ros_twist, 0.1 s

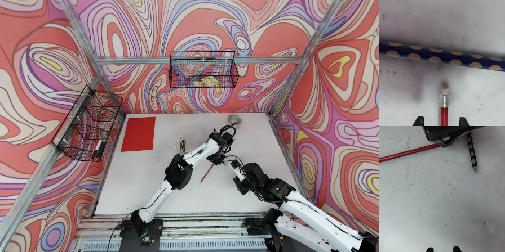R 192 -166 124, 49 29 -82, 57 -82 6, 15. L 331 -77 30, 3 -3 -100, -61 -79 1, 26. Camera -84 69 904, 62 0 -78, -1 -100 -1

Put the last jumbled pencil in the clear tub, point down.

right_twist: {linear: {x: 0.000, y: 0.000, z: 0.000}, angular: {x: 0.00, y: 0.00, z: 0.00}}
right_gripper: {position: 0.015}
left_twist: {linear: {x: 0.006, y: -0.004, z: -0.013}, angular: {x: 0.00, y: 0.00, z: 0.00}}
left_gripper: {position: 0.026}
